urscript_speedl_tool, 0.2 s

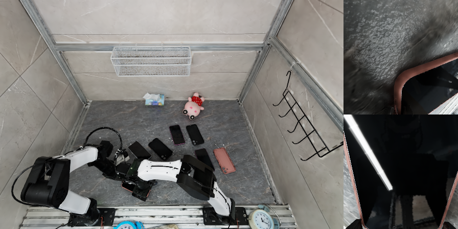R -122 864 230, 4 100 -3, 38 1 92, 72. L -254 869 283, 50 84 -22, 78 -54 -30, 12. Camera 888, 0 77 64, 100 0 0

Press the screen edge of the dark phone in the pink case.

speedl(in_tool([0.002, -0.002, 0.001, 0.00, 0.00, 0.00]), a=5) # right
rq_move(55) # right
speedl(in_tool([-0.005, 0.010, 0.015, 0.00, -0.06, 0.06]), a=5) # left
rq_move(224) # left
